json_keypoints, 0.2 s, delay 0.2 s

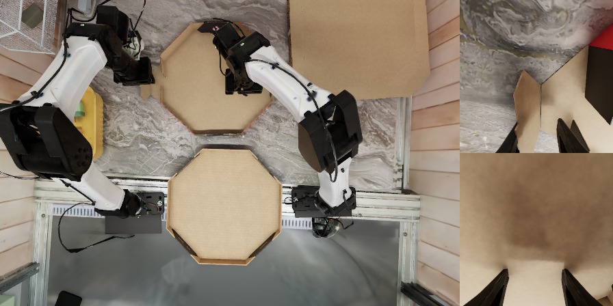R 356 -56 16, -2 0 -100, 0 -100 0, 59. L 386 245 31, -3 -11 -99, 1 -99 11, 36. Camera 139 -13 739, 2 0 -100, -3 -100 0
{"right": {"points": [357.9, -56.0, 135.7, 355.4, -16.8, 15.6, 355.7, -96.2, 15.9]}, "left": {"points": [388.6, 258.5, 149.7, 385.7, 216.9, 33.8, 385.4, 272.8, 27.3]}}

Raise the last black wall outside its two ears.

{"right": {"points": [357.7, -52.4, 122.7, 356.7, -13.1, 2.4, 356.6, -93.4, 3.0]}, "left": {"points": [387.3, 231.6, 148.9, 386.5, 215.4, 28.9, 386.9, 248.0, 28.9]}}
